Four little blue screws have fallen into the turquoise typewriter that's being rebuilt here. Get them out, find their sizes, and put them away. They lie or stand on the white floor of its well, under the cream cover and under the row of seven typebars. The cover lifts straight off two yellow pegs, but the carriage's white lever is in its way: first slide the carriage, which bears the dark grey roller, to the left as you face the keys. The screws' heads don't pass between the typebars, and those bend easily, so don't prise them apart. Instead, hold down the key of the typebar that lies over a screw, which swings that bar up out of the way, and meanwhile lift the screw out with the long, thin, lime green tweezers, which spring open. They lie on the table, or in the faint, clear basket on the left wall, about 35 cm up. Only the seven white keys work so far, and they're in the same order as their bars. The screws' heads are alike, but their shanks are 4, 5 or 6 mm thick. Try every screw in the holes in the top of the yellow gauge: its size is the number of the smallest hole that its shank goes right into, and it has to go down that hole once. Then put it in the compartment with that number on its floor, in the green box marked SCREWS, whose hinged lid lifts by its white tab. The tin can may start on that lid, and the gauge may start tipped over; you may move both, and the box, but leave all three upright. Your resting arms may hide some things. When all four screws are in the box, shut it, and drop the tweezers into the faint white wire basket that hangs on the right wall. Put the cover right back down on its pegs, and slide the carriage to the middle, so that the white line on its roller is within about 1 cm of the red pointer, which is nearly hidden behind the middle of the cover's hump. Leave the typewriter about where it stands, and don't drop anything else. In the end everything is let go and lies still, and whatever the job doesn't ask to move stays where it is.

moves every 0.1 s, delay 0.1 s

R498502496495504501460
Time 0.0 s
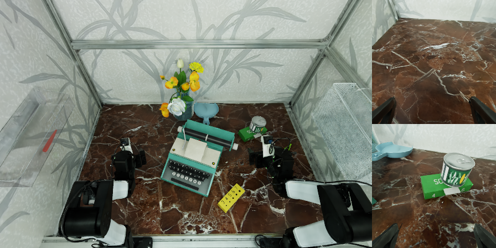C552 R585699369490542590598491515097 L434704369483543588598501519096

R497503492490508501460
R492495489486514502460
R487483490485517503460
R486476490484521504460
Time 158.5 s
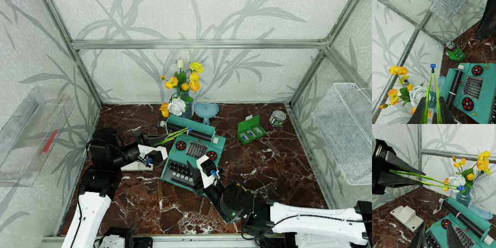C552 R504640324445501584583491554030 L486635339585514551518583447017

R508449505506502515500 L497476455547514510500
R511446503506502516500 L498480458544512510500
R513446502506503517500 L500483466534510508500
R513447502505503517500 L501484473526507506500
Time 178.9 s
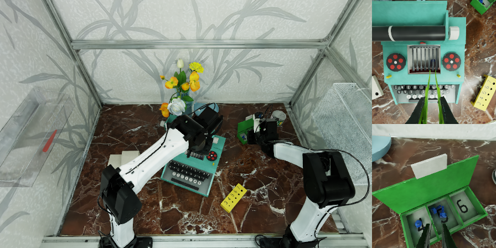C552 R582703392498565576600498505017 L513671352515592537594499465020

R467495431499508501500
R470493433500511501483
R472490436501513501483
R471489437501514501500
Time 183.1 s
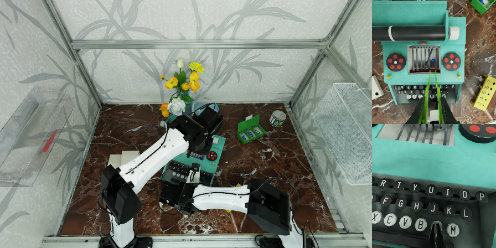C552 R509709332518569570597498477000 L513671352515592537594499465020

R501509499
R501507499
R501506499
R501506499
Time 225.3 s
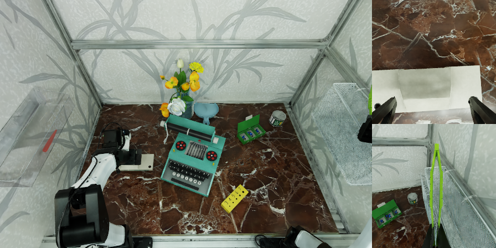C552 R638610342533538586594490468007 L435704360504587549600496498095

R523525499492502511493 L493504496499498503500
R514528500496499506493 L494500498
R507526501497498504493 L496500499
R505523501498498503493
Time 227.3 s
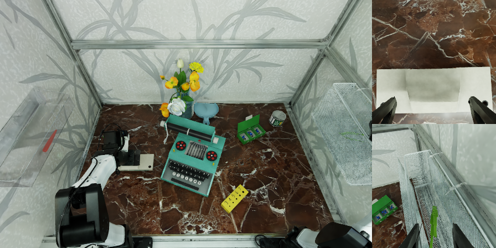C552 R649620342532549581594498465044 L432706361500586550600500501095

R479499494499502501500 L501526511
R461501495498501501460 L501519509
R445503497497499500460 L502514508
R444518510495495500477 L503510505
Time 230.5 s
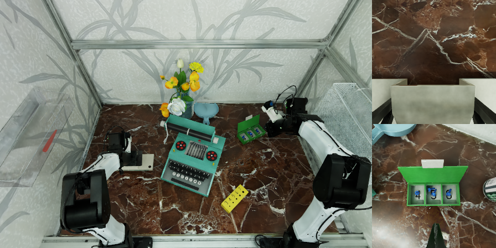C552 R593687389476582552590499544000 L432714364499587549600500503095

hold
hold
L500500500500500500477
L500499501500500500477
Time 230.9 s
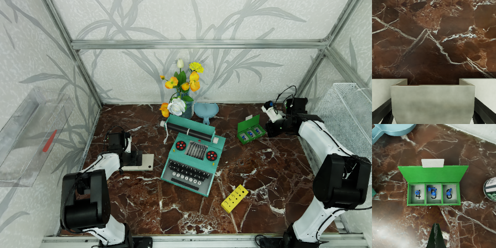C552 R593687389476582552590499544000 L432714364499587549600500503090

L500499500500500500487
L500499500500500500493
L500500500500500500493
L500500501501500500493
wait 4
R494499510499500500500 L500494498499500500490
R488499519 L501488495498500500490
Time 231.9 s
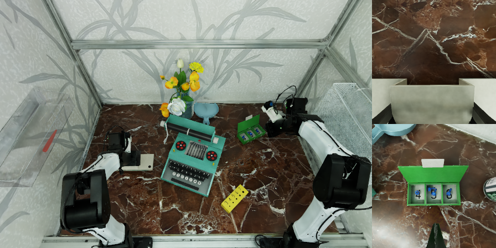C552 R593686389476582552590499544000 L432714364499587549600500503080

R476495539 L510470492497503500490
R468493550 L519453490497505500490
R471503552497502500500 L534440488498509500490
R477515544497503499500 L544438484497511499490
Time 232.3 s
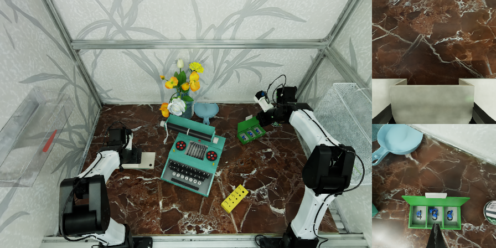C552 R584682404473580554588498547000 L436705364501587549600500498080

R487528530495504499500 L553446479495511499490
R493533525496504499500 L557452478493511499490
R499533513497503499500 L561460479493509500490
R503531504499503499500 L563463482494508500490
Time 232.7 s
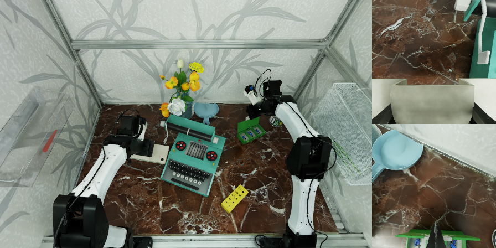C552 R577689416473581553588499548000 L456685363510586550598500482080

R508524494500503499500 L566473487495506501490
R512519486500503499500 L568484492495504501490
R517509476499503498500 L569499499495502502490
R521508466496503498500 L569506503496501502490
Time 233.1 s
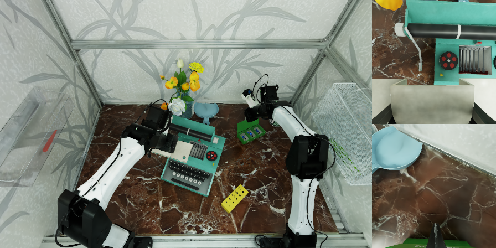C552 R576694416472578556588498548000 L482673361518585549595499468080

R522512461494502498500 L567514509498499501490
R522516460494502498500 L565518514499498501490
R522522463494501498500 L545528516500497500490
R520519469 L528533517501497500490
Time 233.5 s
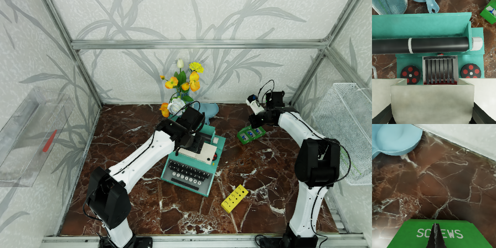C552 R581697406473581552589499547000 L507677362520587545592499462080

R518511479 L509532513501496500490
R515507484506501500500 L500529511501496501490
R512507490506500500500 L497526507500497502490
R509509493505500500500 L496523505499497502490
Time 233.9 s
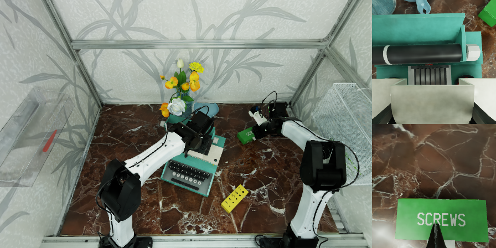C552 R586706397474584548589501546000 L513685365520586546593498463080

R507507497505500500500 L495518503499498502490
R506507497504501500500 L495516502499498502490
R506505497503501500500 L495515501499498502490
R506504496 L495513501499498502490
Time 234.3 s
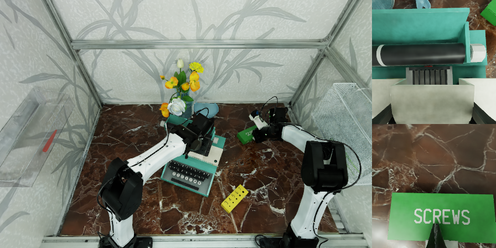C552 R586709396474582550589500546000 L513687365520586546593498463080

R506497492500501500500 L494512501499498502490
R507491488498501499500 L494510501499498502490
R509475482497501499540 L494510501498498502490
R511459478498501499540 L495509501498498502490
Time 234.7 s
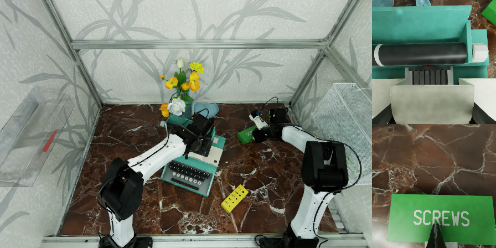C552 R586709395474582550588500547007 L513689365520586547593499463080

R515445476500501499535 L496507501
R518439476502501500511 L496505501
R516450480502501500506 L496502500
R512466483 L497501500
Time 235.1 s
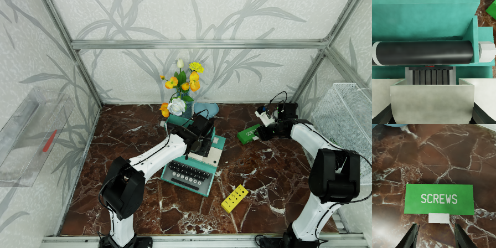C552 R590694390475582551589499546049 L513690366518587546593499464080

R506484487 L498501499
R503493490
R503494493
R504492495
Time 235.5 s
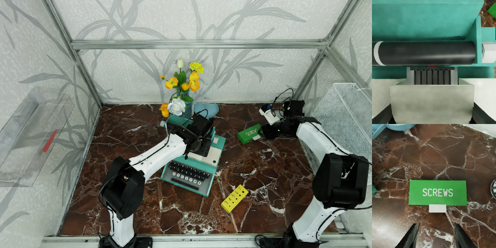C552 R591690387474583550589500546049 L512690366518587546594499465080

R504492497
R503491498
R502492499
R501496499
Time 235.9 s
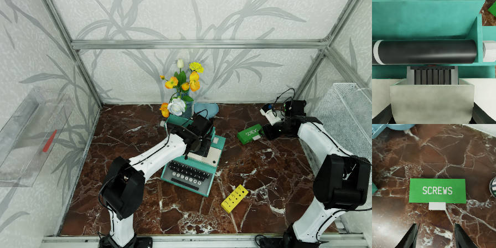C552 R592689386475583550589500546049 L512691365518587546594500465080

hold
R501502500
R500502500
R500502500
R500502500
R500502500
R500502500
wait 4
L501500501
L501502501
L501503501501500500490
L501506501
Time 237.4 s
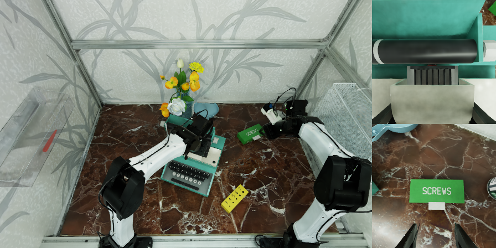C552 R592687386475582551589499546049 L512691365517587545594500465080

L501507502
L502505503
L503504504
L502504503
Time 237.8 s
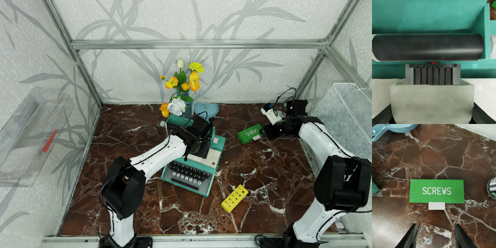C552 R592687386475582551589499546049 L511693365517588545594500465080

L501505502
L501503501
L501502500
hold
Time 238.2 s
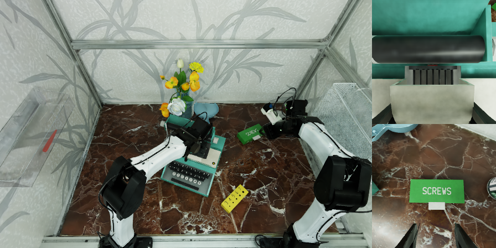C552 R592687386475582551589499546049 L512694365518587546594500465080

hold
hold
hold
hold
L500501501500500500517
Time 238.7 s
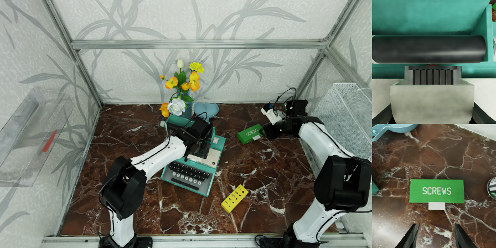C552 R592687386475582551589499546049 L512694365518587546594500465080

L500501501500500500517
L500501500500500500513
hold
hold
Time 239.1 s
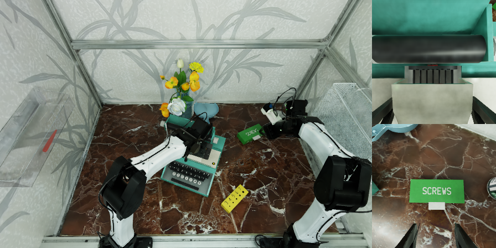C552 R592688386475582551589499546049 L512694365517587546594500465095

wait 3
L499496498
L497492495499500501500
L495484490
L492475485
L490456481501501500460
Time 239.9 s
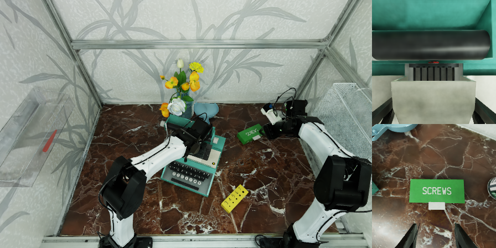C552 R592688386475582551589499546049 L510695364516588544594501465095

L491438479503502498460
L470434493511502495460
L451439508516503492460
L433460520519503491460
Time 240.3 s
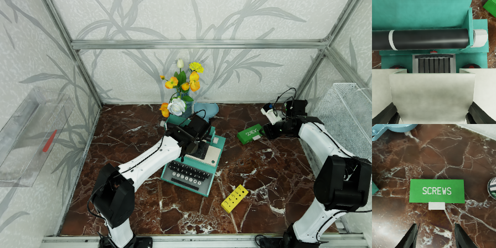C552 R592688386475582551589499546049 L506683360519586547593500463080

L428477528520504491490
L437495532521506492490
L446501537522508492490
L457508541523508492490
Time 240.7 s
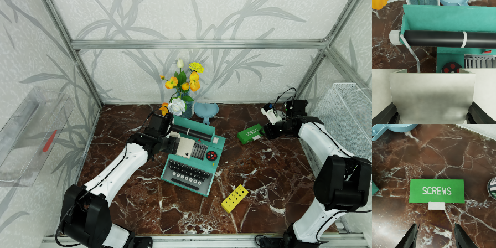C552 R592688386474582551589499546049 L478682367519579559595500469080

L463510545523507493490
L488507532519507494490
L508507520514506496490
L508501512510502499490
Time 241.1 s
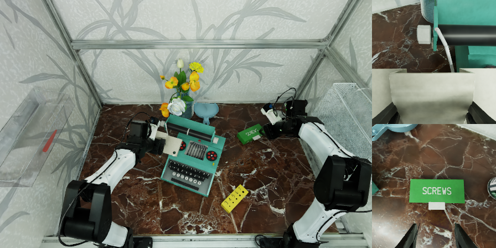C552 R592688386475582551589499546049 L467692375527570566594497466080

L507503509508500500490
L506504510506500501490
L506504510505500501490
L506504510505500501490
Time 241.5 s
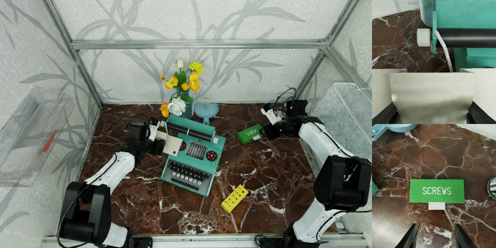C552 R592688386475582551589499546049 L467692375528568568594497465080

L506504510505500501490
L506504510505500501490
L506504510504500501490
L506504509504500501490
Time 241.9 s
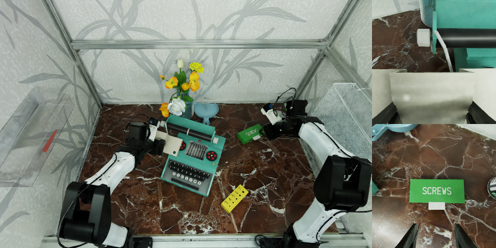C552 R592688386475582551589499546049 L467692375528567568594497465080

L506504509504500501490
L506504509504500501490
L506504510504500501490
L506504509504500501490
L506504509504500501490
L506504509504500501490
L506501509504500501490
L506498508503500501490
L506492506503500501490
L506485506
L507471504502499501490
L508458502
L519454498502498500490
L529457491
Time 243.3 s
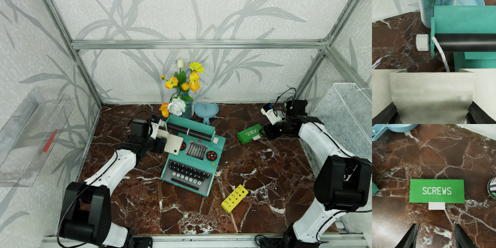C552 R592688386474582551589499546049 L468688376525569568594499466080

L542468482500498500490
L547476478497498500490
L548482479492496502490
L547486480489495504490
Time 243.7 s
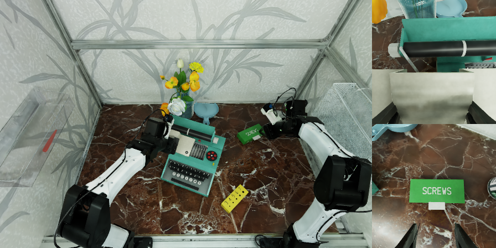C552 R592688386474582551589499546049 L483682370526572565593500463080

L547492483485495506490
L546500481481495508490
L540506487483495508490
L535510492486496506490
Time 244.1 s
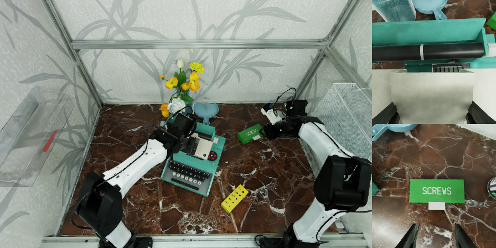C552 R592688386474582551589499546049 L503680366521581555593501462080

L523516497490496504490
L516519501493497503490
L508516502497497501490
L505512502
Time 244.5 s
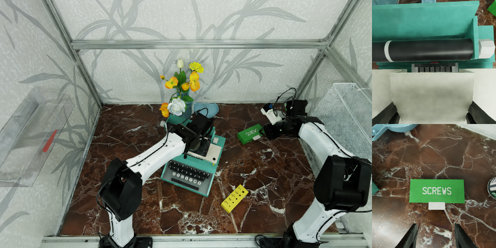C552 R592688386474582551589499546049 L511688365515588545593503464080

L503505502
L503505502
L504502503502499498490
L503501502
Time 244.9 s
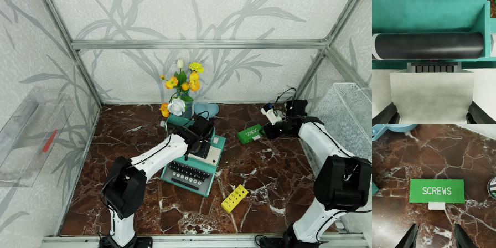C552 R592688386474582551589499546049 L511692364514589544593503465080

L503500502
L503501502
L503500502
L503500502
L503500502
L503501502
L503500502
L503500502
L503501503
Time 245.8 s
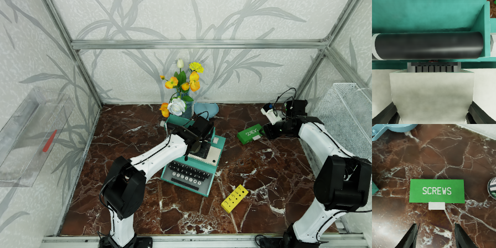C552 R592688386474582551589499546049 L511692364515588544594502465080

L503500503
L503500503
L503500503
L503500502
L502498502
L502496502501500500490
L502493501500500499490
L502489500
L501490498499500498490
L501490497499500497490
L501490497498500497490
L500491496498500497490
L500491496498500497490
L500491496498500497490
L500490496
L500491496
L500491497
L500491497
L500491497
L500491497
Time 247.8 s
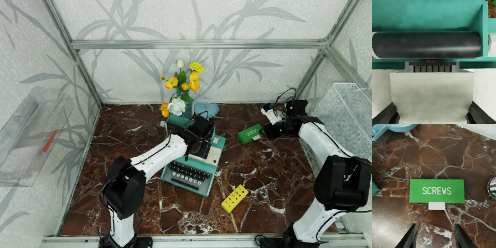C552 R592688386474582551589499546049 L511692364516589543594500465080

L499491497
L499491498
L499492499
L499493500
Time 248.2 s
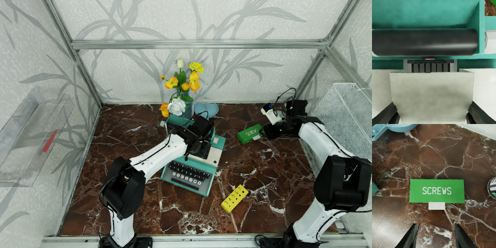C552 R592688386474582551589499546049 L512691363517589542594499465080

L499495501
hold
hold
hold
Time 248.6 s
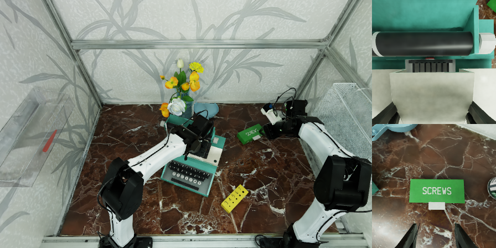C552 R592688386474582551589499546049 L512690363517589542593499464080

hold
L499501501
L499502501501500501490
L498503501
L497504502
L496505502501500502490
L496506501
L496506501
L496506501
L496506500
